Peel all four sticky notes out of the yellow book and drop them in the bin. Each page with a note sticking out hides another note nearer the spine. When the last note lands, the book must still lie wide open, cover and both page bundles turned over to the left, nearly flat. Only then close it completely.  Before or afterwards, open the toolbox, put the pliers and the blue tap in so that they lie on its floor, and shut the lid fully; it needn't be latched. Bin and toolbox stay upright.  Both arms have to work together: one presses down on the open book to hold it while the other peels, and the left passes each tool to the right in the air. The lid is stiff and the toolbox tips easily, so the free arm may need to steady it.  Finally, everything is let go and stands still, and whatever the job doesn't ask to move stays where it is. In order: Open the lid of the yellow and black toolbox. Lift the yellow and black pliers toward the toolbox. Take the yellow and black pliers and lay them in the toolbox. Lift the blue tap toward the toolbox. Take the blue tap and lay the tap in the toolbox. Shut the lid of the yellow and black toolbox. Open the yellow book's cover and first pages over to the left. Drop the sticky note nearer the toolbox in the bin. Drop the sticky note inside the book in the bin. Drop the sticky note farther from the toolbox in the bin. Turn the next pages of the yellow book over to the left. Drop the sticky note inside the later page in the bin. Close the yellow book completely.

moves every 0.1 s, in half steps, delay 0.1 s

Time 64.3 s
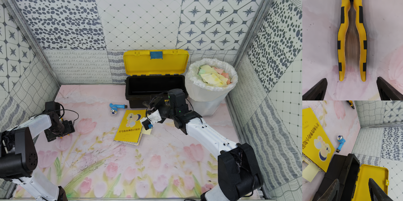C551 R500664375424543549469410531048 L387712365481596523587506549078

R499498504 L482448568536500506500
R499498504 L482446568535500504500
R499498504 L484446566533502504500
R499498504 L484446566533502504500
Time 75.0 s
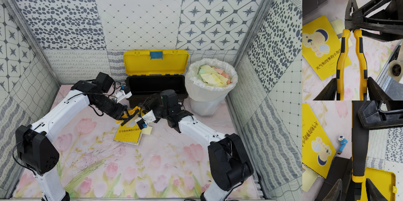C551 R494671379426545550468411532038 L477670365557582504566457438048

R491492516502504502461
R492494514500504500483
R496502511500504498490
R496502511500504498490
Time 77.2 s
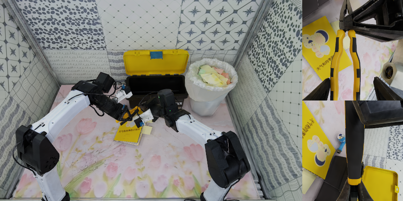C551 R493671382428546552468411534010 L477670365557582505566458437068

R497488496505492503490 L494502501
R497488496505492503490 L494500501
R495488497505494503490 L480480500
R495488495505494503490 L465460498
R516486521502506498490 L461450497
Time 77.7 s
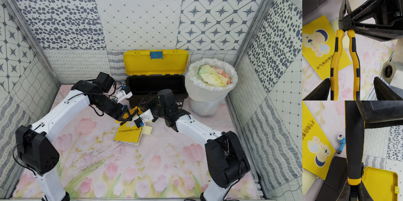C551 R493671381427546552468411534010 L477668365557582504565458437068

R537480546499516494490 L454460494
R551474566498524490490 L453476488493498507500
R559464576500530490490 L450506503500506510500
R561464574498532488490 L447530522508514511500
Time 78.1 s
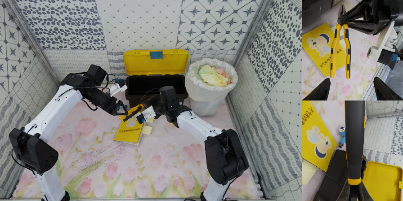C551 R498671388434550556466414538010 L473658365561579506563457435068

R558470569496532489490 L446552537512520512500
R560474568493532487490 L448564546517524513500
R563478567493534487490 L450572550517526513500
R563476567493534487490 L453570552521528512500
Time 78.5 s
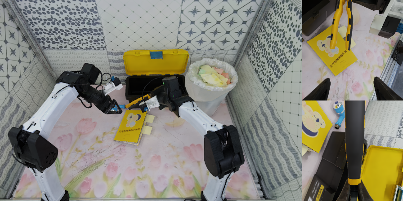C551 R507668400448556564466417544010 L466660370560580507557464426068

R565476567493534487490 L453568554522528510505
R565474567493536487490 L453566554522528510505
R565474565494536489490 L453568554522528510500
R567474565494536489490 L453568554522528510500
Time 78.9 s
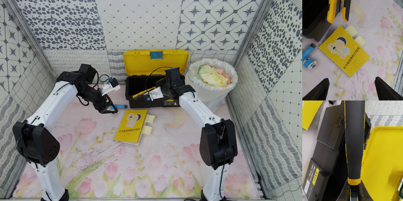C551 R516666411464562570466422552010 L461667378559580509547475415072

R567476565492536489490 L451566554524528510500
R567476565492536489490 L453560554524528510500
R562490547490532490490 L450564558526532509500
R554506529486528488490 L445568565528534509500
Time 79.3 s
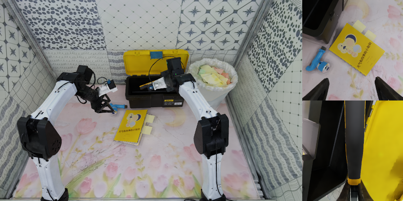C551 R525663423480566573469425559010 L455673385559580511535487407073

R540514509484520493490 L453564552522528508500
R534508516489518494490 L450566550522528510505
R533498526495518497490 L450566550524532510505
R528488529500516498490 L457558545520526508500
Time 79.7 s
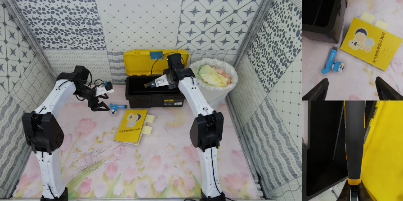C551 R530666427490572569470432567010 L449679394559579514520502402076

R523506534502514502490 L452568546520528508500
R518530539502510502490 L448572546520530508500
R511532535501508504490 L455564541516526507500
R511540535501506504490 L459574542514524508500
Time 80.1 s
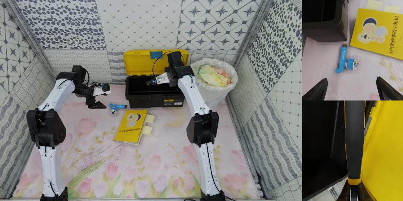C551 R533670433495572569472433568010 L444685403560578517506517402077

R512538532501506504490 L469584540509522506500
R513528528503504506490 L475584539507520507500
R516530534505504505490 L489596537501514506500
R519534535505502505490 L500602533495506505500
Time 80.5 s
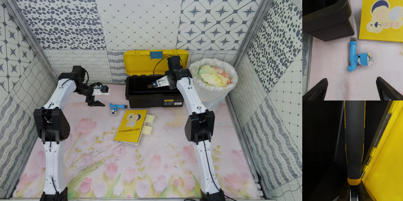C551 R535680437497575566472436572010 L441692412561577519494529404077

R517534536505502507490 L507596527491502504500
R517546536503500506490 L503574514489500504500
R517552536503498506490 L498554500489498504500
R510530531505498507490 L498538488488498502500
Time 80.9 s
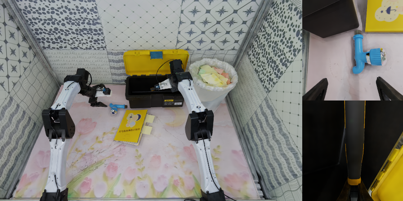C551 R539691440498578563473439574010 L441701418561577519491531405077

R506530523503498506490 L495534487486498503500
R501530516501498506490 L495534487486498503500
R500542508497498505490 L495534485487498505500
R499548504493498505490 L495536485487498505500
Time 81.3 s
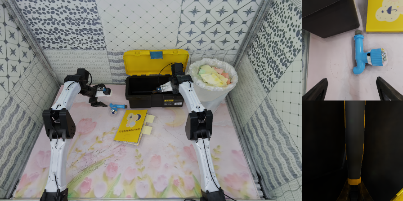C551 R541699441498579561473441576010 L441701418561577519491531405077

R499528504497498505516 L495534487489498504500
R499510504499498506516 L496530491491498504500
R498500502501498504514 L495522493493498503500
L495512497
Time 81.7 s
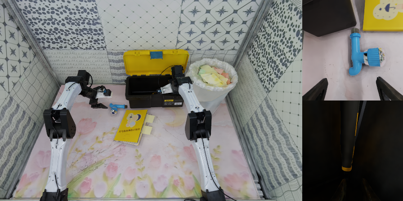C551 R541703442497580560474441577024 L441704416561578516491527404077

R497504496
R499506494 L498496500
R497476496502500502500 L499492504
R494448499508500500500 L499490504
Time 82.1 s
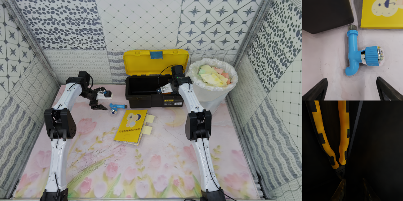C551 R541703443496579561474440576025 L441706416560579515492525403077

R494442501510500500500 L501490504
R489414494512500500500 L501490504
R484388489514500501500 L501490504
R487392486514502499500 L501490504
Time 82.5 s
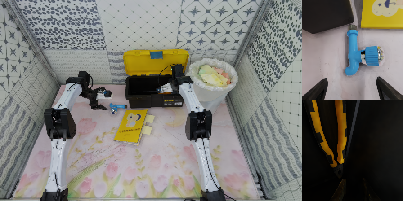C551 R541700443495578562474439575025 L441706416559579515492524403077

R477390476512502500500 L501492504
R471396467508502499500 L500494502
R474420468 L500496500
R479420465504504499500
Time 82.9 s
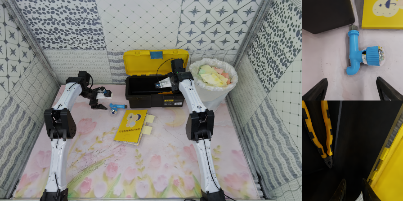C551 R537686441494574567474434570025 L441706416559579515492525404077

R487414466506504499500
R492404467508506500500
R495418472508506500500
R497434474506504499500
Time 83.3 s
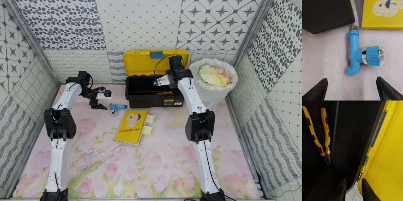C551 R534677439493572569474432569025 L441706416559579515492525404077

R498448476
R500456476502504500500
R498454478
R496456478 L500494500
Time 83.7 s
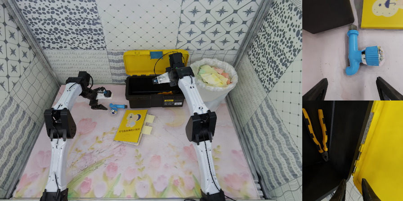C551 R534672437493571570474431568025 L441706416559579515492524403077

R496450480506504499500 L500494502
R496446480506504499500 L500492502
R498444480508504499500 L500492502
R499446482506504501500 L500492502
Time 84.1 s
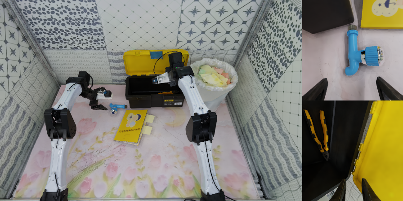C551 R534671436494571570474431568025 L441706416559579515492524403077

R499452484506504501500 L500492502
R499458486506504501500 L501492504
R499462486504504499500 L500492502
R500462488504504499500 L500492502
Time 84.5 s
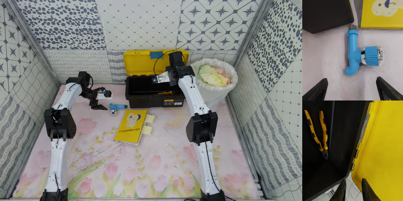C551 R534669435494571570474431567025 L441706416559579515492524403077

R498462490506504501500 L500494502
R498470490 L500494502
R498482490
R499482496
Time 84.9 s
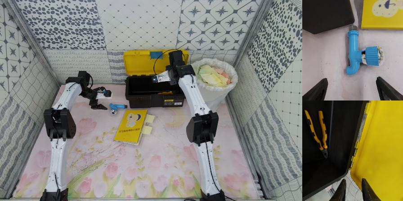C551 R534666434494570571474430567025 L441706416559579515492525403077

R500484500
R502490502
R500492502
hold
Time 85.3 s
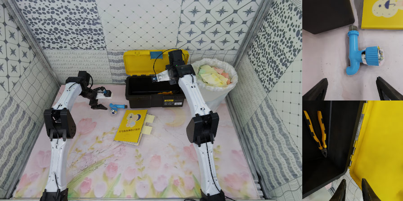C551 R534664434495569572475429566025 L441706416559579515492525404077

hold
hold
R493500487497504515500 L512526508500500500468
R489500474491510530500 L523550514500500500468
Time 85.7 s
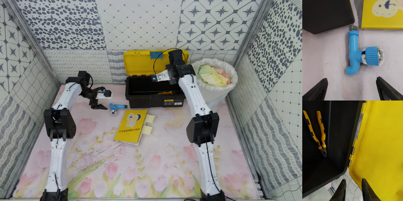C551 R534664434495569572476429566025 L441706416560579515492525404070

R484498460487514541505 L529564513500498500479
R479490461491516550505 L528580509
R474492460490518555505 L516576501492498501500
R472498460488518557500 L505552505
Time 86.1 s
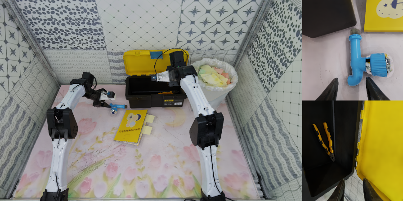C551 R532664427489572569492430571030 L445709417560578517491527404043

R471498465488518557500 L497544505496496501467
R471502465488518557500 L494544501494496501467
R473500464486518557506 L494546499492496501482
R475498464489518559506 L495546495490498502500
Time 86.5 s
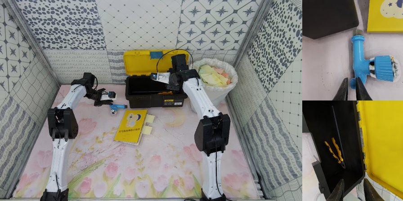C551 R529664420478571566517436575032 L446709419560578519491529405011

R475494466489518559506 L495546493490498502500
R477494466489518559500 L495542493490498502500
R476492470488518557500 L489508484493498503500
R476492472488516555500 L483480473493498503500
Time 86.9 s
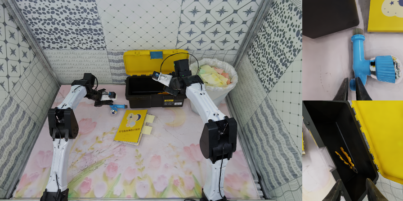C551 R526664413467568565540447575039 L446711419561577518492529405011

R480494481490512545500 L482472471494498503500
R483496483491512540500 L487454450499496504500
R483498485489512537500 L488436437507492505500
R484500481487512537500 L491418430513488506500
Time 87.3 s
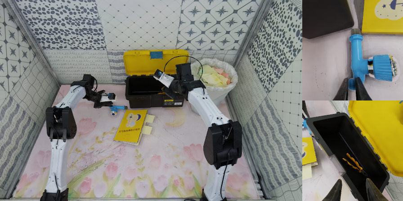C551 R524663409459564565555460573039 L446711413560578516493525403011

R482498481484514535506 L507398450527486505500
R482500479484514534506 L521380472542484504500
R482500481482514534500 L534376475545482504500
R485502486484510525500 L531396492539486501500
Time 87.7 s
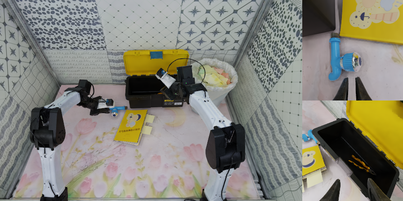C551 R523662406455561565567474570044 L445704399556580521499526403011

R483504487482510524500 L534402498541484501500
R481506485480510524500 L536408495541480501500
R478506480478512524500 L541404478539478503500
R482506481481508520500 L535402493536482499500
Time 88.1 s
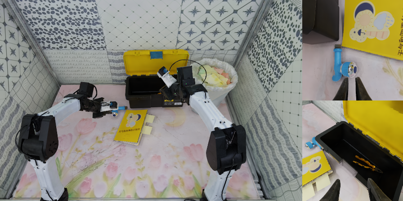C551 R522662404454561565574486566044 L451697393552579533504537407011

R484508479477508520500 L538392499542480498500
R483512477475510521500 L535398493542478498500
R483516475470512522500 L539400479541474501500
R483514477475508517500 L533404490536480499500
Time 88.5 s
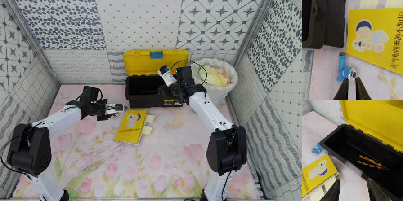C551 R521661403452561563579498561044 L458689387548575546509548413011

R483510477475508519500 L531396494540478499500
R484504479475510521500 L528398489540474499500
R481502477474512523500 L534396475540472499500
R482498479479508518500 L529402482536478495500
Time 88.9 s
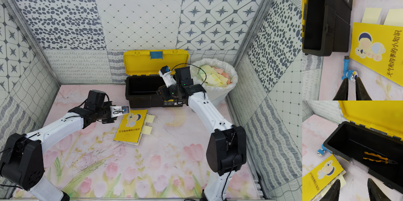C551 R519663400452564560583511555044 L466682382541570558513558420011

R482498479479508518500 L526398487538476495500
R482496479477510520500 L524400485540472495500
R482494479476512523500 L530396474542470496500
R485494483481508520500 L527402479537478493500
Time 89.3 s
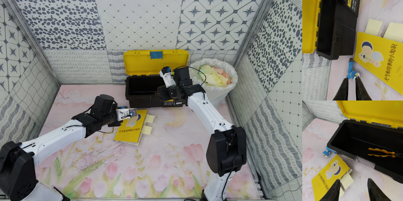C551 R518663398450565557585523548044 L473675377535564569517568428011

R482492479478512522500 L502414498529480493500
R479492475473516527500 L482432514523482492500
R474494470465520533505 L478442514519486490500
R473496466462522536505 L488444510517492491500
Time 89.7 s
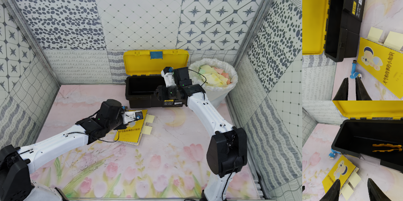C551 R516662396448565556585536537045 L477670373531559575519573435011

R473500466458522536500 L491444508516494489500
R475504466456524537500 L491444508516494489500
R475506464456524537500 L493448507514496489500
R475506464456524537500 L495464507511498492500
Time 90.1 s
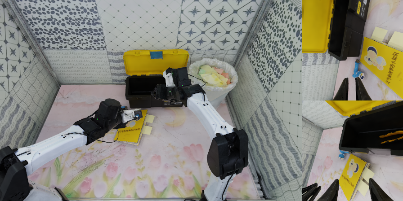C551 R513660392444565552581555519049 L476666374531555578522575438011

R475508462456524535500 L499486504
R475510464454524535500
R475514464454524535500 L500506500
R477516464454524535500 L500506500
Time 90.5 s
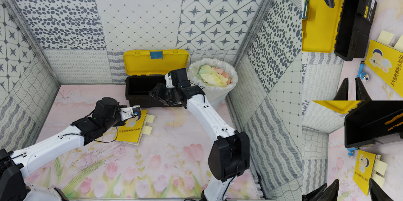C551 R510659388440563549572570498049 L476662375532551580525577441011

R477514464454524537500 L500506500
R476508468458524536500 L500506500
R472502471460524538505 L500506500
R473500473462524538505 L500506500
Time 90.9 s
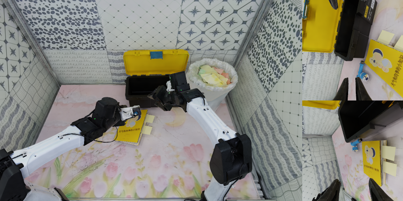C551 R507660383436563544557577473050 L476662375532551580525577441011

R473498477464522535500 L500506498
R476500480467520531500 L500506498
R479500484471518528500 L500504500
R481502483472516526500
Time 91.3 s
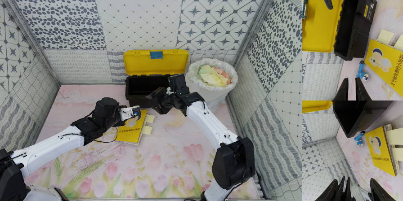C551 R504659379432560543540579454053 L475663375531551580525577441011

R481504485474514525500
R481502485476514523500
R484504489481510518500
R486504492488504512500
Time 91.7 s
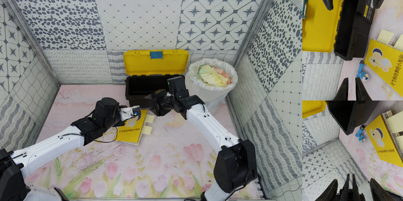C551 R503659377430557542527577442053 L475663375531551580525577441011

R491506498493500507500
R493508497497498505500
R493508497
R495510497
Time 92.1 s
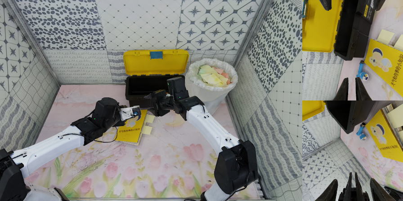C551 R502659376429556542522576438053 L475663375531551580525577441011

R496508499
R496506499
R498506500
R498506500
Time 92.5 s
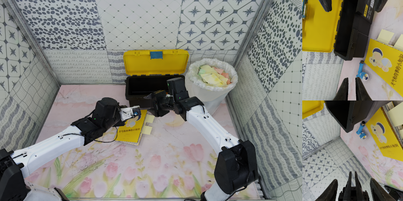C551 R501659376427555542522576439053 L475663375531551580524577441011

R500508502
R500508502
R500508502
R500506502
R500506502
R500506502
R500506502
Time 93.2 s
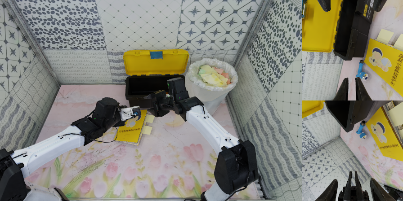C551 R501659376427555541522576439053 L475663375531552580524577441011

R500506502 L483514515489504498509
R500506502 L463530531479510498509
R500506502 L456536537475512497506
R500504502 L461540532470520493511
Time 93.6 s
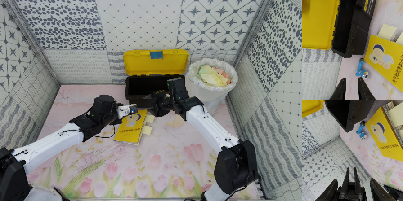C551 R501659376427555541523576439053 L470666379530556577525574437019

L470544524468526492510
L477540520470528491506
L473544521470528491511
L475546519468530490510
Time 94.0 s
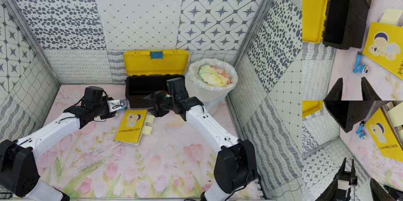C551 R501660376427555541523576439053 L460673387535565567523563426031

L479540516470528489505
L475544517468530490511
L472546515466530490511
L476542513468528490506
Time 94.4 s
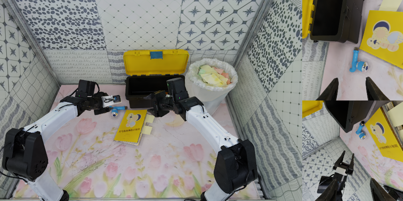C551 R501660376427555541523575439053 L453679394542573554519551416045

L471546509464528491510
L471548507461530489510
L474544505463528489506
L472554501461526489510
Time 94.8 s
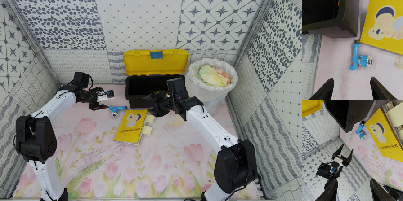C551 R501660376427555541523575439053 L444686403548578540512539409058

L473558497459526487510
L483550497463524487505
L499556492467520488500
L515556483472516489500
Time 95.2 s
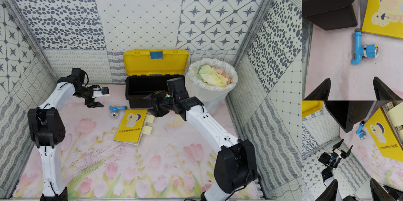C551 R501660376427555541523575439053 L437694410552582526506527404067

L526548485475514488500
L525534483482510489500
L528528485486508490500
L532524484488506490500
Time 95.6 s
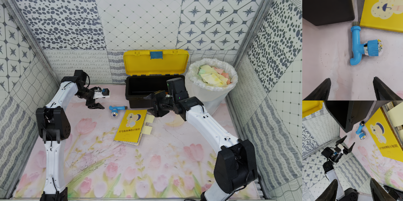C551 R501660376427555541523575439053 L437701412553583518502520402067

L533524490490506492500
L531526490490504492500
L531524492490504492500
L531520492492504491500
